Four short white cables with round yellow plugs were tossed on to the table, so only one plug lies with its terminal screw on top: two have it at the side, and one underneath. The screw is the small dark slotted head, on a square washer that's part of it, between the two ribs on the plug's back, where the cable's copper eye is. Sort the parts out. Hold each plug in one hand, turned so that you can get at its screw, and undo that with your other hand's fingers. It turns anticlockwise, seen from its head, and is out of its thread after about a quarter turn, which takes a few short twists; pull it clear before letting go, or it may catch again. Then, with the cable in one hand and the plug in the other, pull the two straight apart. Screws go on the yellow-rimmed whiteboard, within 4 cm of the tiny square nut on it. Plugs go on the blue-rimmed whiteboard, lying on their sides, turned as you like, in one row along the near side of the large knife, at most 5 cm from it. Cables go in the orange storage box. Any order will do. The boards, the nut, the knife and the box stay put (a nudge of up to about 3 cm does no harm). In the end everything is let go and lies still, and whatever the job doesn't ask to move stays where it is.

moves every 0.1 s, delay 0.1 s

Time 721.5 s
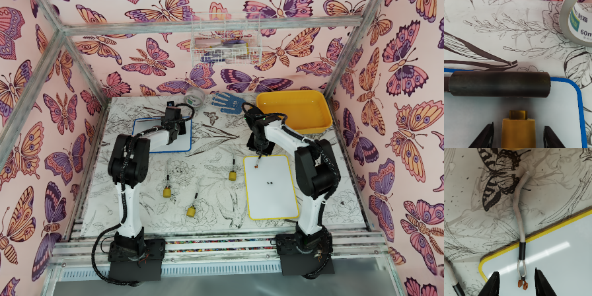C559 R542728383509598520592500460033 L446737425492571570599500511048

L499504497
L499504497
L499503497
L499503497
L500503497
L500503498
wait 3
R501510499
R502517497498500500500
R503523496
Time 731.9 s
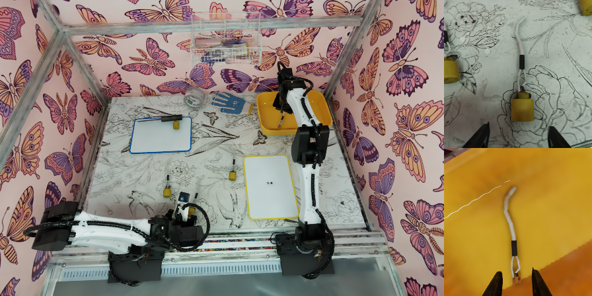C559 R575722435521591535590496456028 L469727316515575564597501476056

R495476499504500501500
R496479500504500501500
R498486501503500501500
R500495501
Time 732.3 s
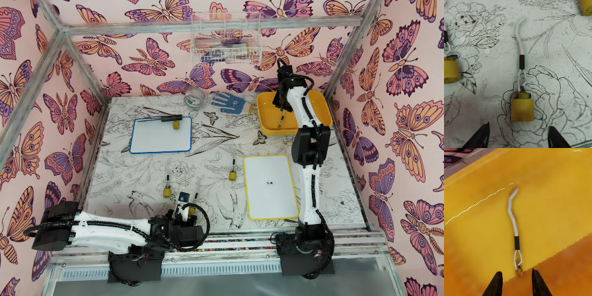C559 R574716434521590538589499455028 L469727316515575564597501476056

R500503501
R500505500
R500505500
R500505501
R500505501
R500504501
R500504500
R500505500
R500505500
R500505500
R500505500 L503510503
R500505500 L505519505500499499500
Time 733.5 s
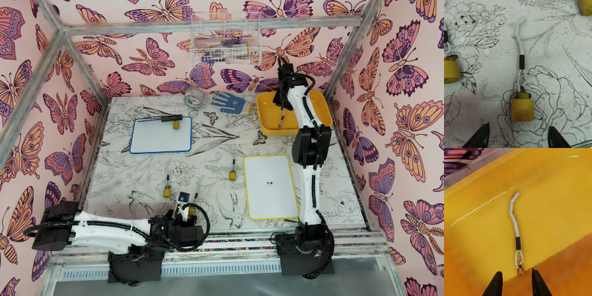C559 R574715435520590539589499455028 L469727317515575564597501476056

R500505500 L504520504
R500505500 L502524503
R500504500 L502521503
R500504500 L501521504
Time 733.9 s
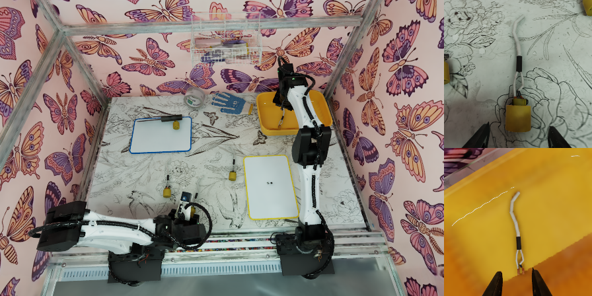C559 R573715435520590539589499455028 L471732319515575565598500478056

R500504500 L500517502
R500503500 L500515501
L499514501
L497516501
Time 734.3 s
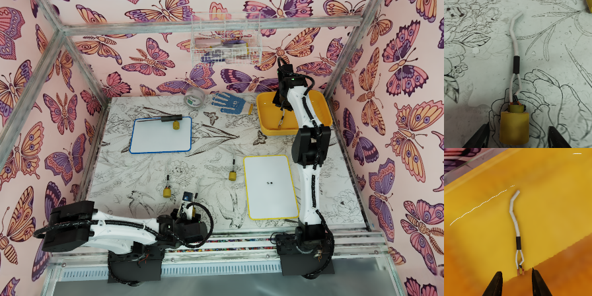C559 R573716435520590538589499455028 L472735320516574565598499478056

L496517501
L497517501
L497514501
L497511499
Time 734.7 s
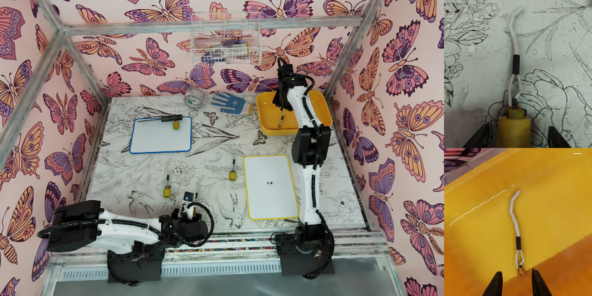C559 R573716435520590538589499455028 L472738321515575565598499478056

L496509498
L494508498500501503500
L493509498500501504500
L493509497499501504500
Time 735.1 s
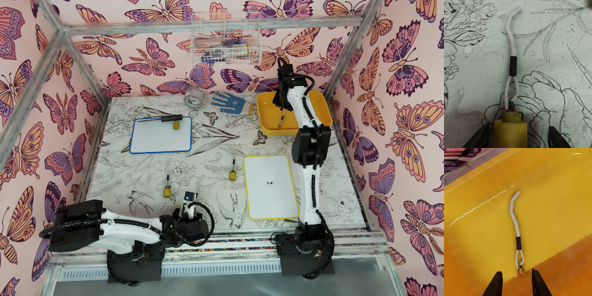C559 R573716435520590539589499455028 L472738321516574565598498478056

L494507498500501503500
L497503498
L499501499
L500500500500500500460
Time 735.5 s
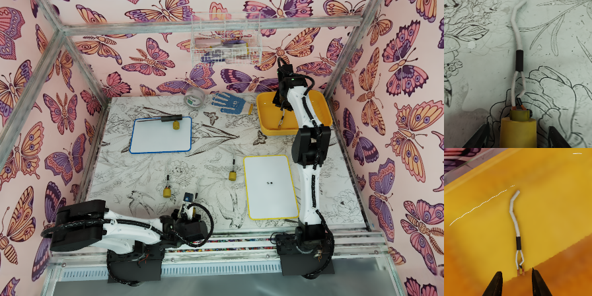C559 R573716435520590538589499455028 L471740321514575565597501478056

L500500500500500500460
L500500500500500500463
L500500500500500500471
L500500500500500500470
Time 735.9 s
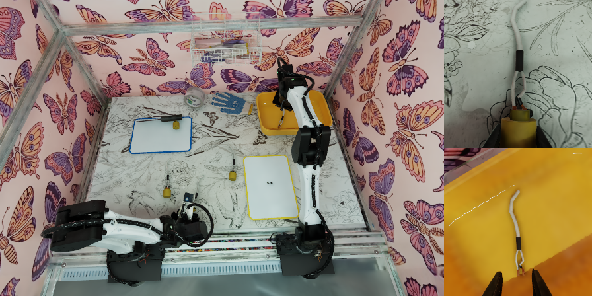C559 R573716435520590538589499455028 L471740321514575565597501478030

L500500500500500500470
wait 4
L501485501500500499490
L502470502499500498490
L503468502
L511464505498500493490
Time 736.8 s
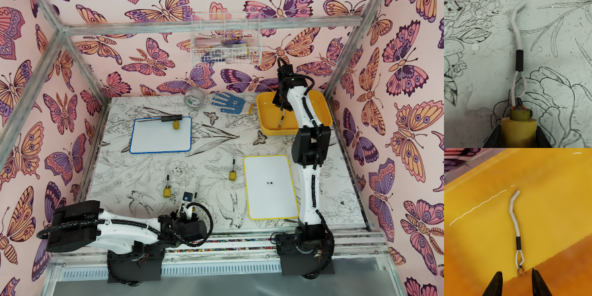C559 R573716435520590538589499455028 L472734321517574565597498477030

L511468509496499491490
L516471514494499486490
L525470517494500480490
R491497488498500502486 L529477516494501479490
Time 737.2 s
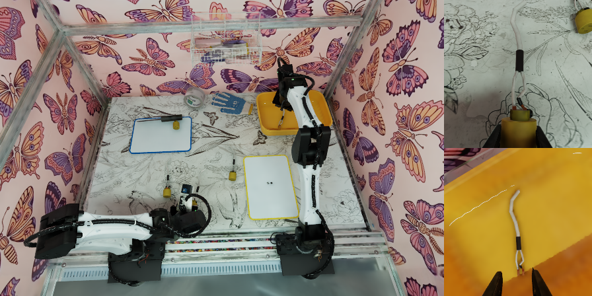C559 R573716435520590538589499455028 L474727325522575562597487481030

R482496475496500504486 L533480514495502478490
R475491465494500506492 L535480514495502477490
R477478476499500506500 L530481510497502481490
R475470477502501507500 L530483511498502481490
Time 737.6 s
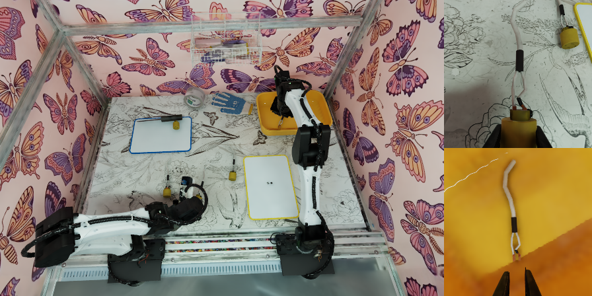C559 R569721426518594530590497456015 L479726329533575558594471483030

R475473471500502508500 L531485512498502480490
R472480462496502509500 L531486516497501478490
R477482474498501507500 L525487512498501482490
R476483471497501507500 L525488511498501481490
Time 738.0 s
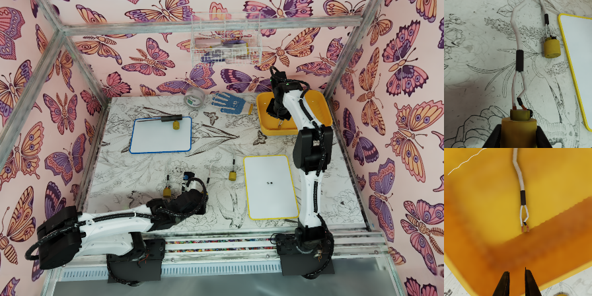C559 R562717418512595528590502456015 L485725332543571555589458485030

R476484467496502507500 L527488511497501480490
R473483459494502508500 L528490515496500478490
R478482469496502507500 L524488511498500482490
R478481469496502507500 L525486512498500480490
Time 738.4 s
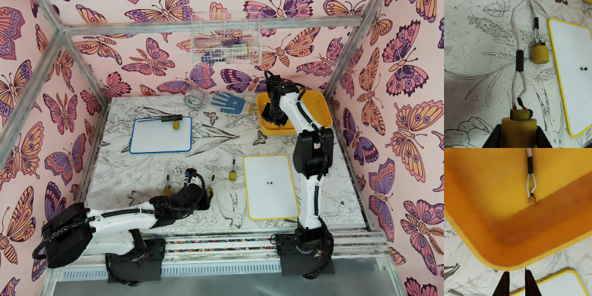C559 R555715409507597522589504455015 L490726335551568553584447488030

R478483465495502508500 L527484513498500478490
R474485457493502508500 L528486516497500477490
R478485466495501507500 L523486512498500481490
R477484467495501507500 L525482512499500479490
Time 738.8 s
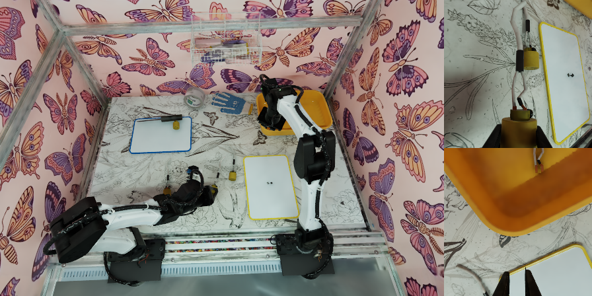C559 R549713400501599517588507454015 L495726338559563551576436491030

R477485465495502507500 L526481514499500477490
R474486457493502508500 L527483517498500476490
R479485466495502507500 L521483513499500480490
R479484466495502507500 L523479513499500479490
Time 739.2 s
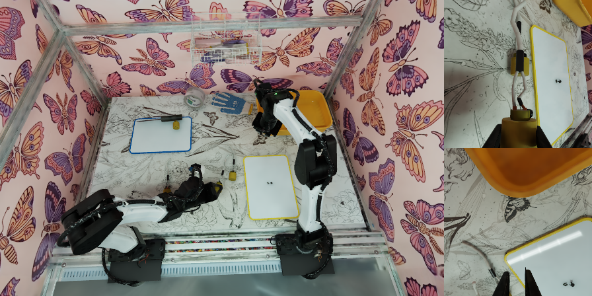C559 R542711391495599513588510453015 L499727342565557550568426495030

R479485464494502507500 L526477514499500477490
R475487457492502508500 L527480517498500476490
R480487465494501506500 L523479514499500480490
R480486465494502507500 L525472516501500478490
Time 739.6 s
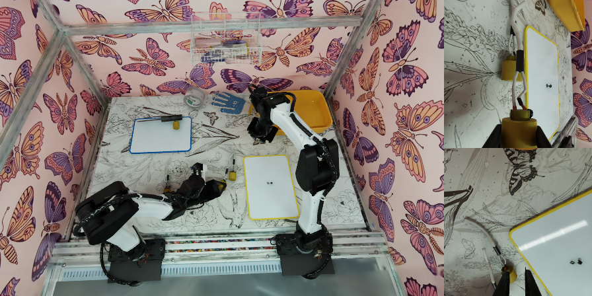C559 R535710382489599508587513452015 L503729344571552548558419501030

R479487463493502507500 L528467518501500475490
R475487456492502508500 L530469522500500474490
R473489455492502508500 L531469523500499472490
R476491459493502507500 L531466522500500472490
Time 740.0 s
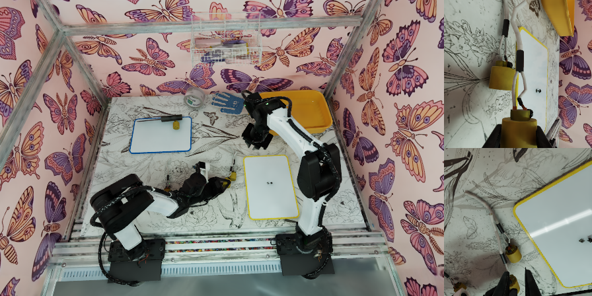C559 R528708372484599502586516451015 L509729348577543548546411505030

R480493466493503506500 L529465519501500473490
R485494475495503505500 L524464516502500476490
R488498482496502505500 L517466512503501481490
R491501486498502504500 L512470509504501486490
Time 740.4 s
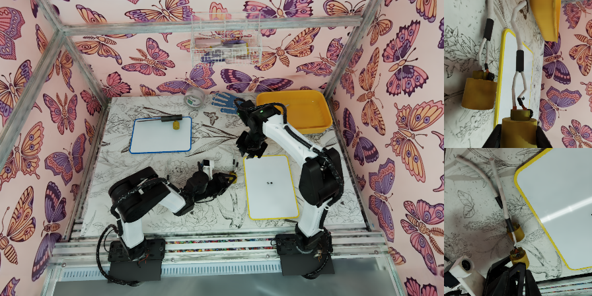C559 R523709364480598497585516449015 L514727352582532548532406509030

R492501489499501503500 L509473507504501489490
R492500491 L508477506504501491490
R492498493500501503500 L507479506504501492490
R493499493500501503500 L507480506504501492490
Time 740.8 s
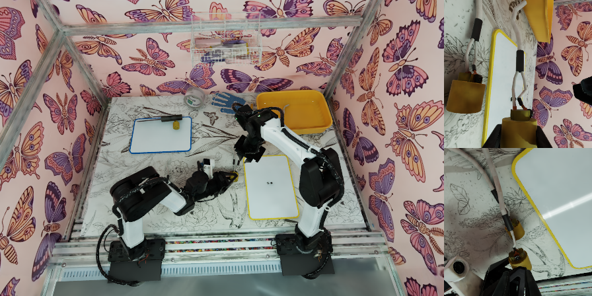C559 R521712362479598496584516448015 L515724352583528548528404508030

R494499492 L506483505503501493490
R494498492 L504489503502501496490
R495495493 L502495501
R497492495
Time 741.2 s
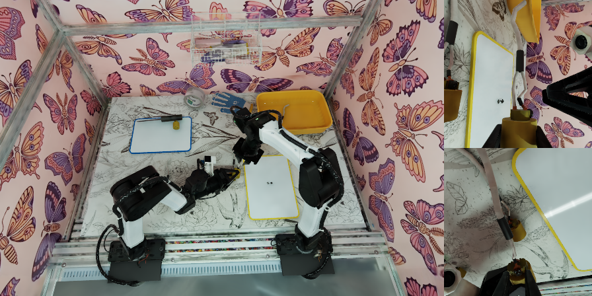C559 R520715361478597495584516448015 L517720354585522548522403505030

R498491495
R499491495
R499491495
R499491494
